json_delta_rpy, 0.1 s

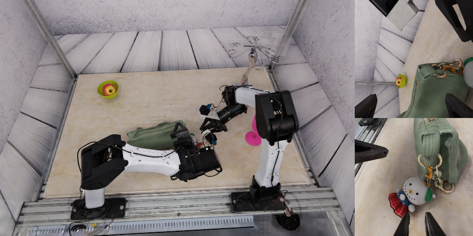R 291 -124 89, -24 77 -60, 97 17 -16, 18. L 237 -31 165, 97 9 -24, -20 -34 -92, 86. Camera -186 -5 892, 56 -1 -83, -4 -100 -2

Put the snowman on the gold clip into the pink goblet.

{"right": {"position": {"x": 0.4, "y": -0.1, "z": 0.2}, "rotation": {"roll": 0.5, "pitch": 0.3, "yaw": -0.2}}, "left": {"position": {"x": -1.1, "y": -1.9, "z": -2.2}, "rotation": {"roll": 0.1, "pitch": -0.2, "yaw": -0.3}}}
